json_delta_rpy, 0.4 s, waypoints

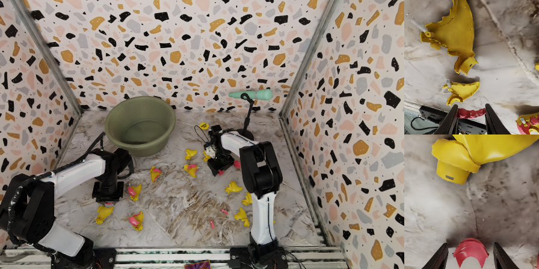R 352 -189 16, -2 0 -100, 54 -84 -1, 53. L 187 257 60, -17 21 -96, 13 -96 -23, 31. Camera -161 -72 876, 65 -4 -76, -2 -100 3

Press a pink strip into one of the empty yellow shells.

{"right": {"position": {"x": -0.1, "y": 0.0, "z": -0.1}, "rotation": {"roll": -0.1, "pitch": 0.1, "yaw": 0.1}, "grip": 0.59}, "left": {"position": {"x": -4.3, "y": -2.1, "z": -2.7}, "rotation": {"roll": 0.2, "pitch": 1.9, "yaw": 1.2}, "grip": 0.00}}
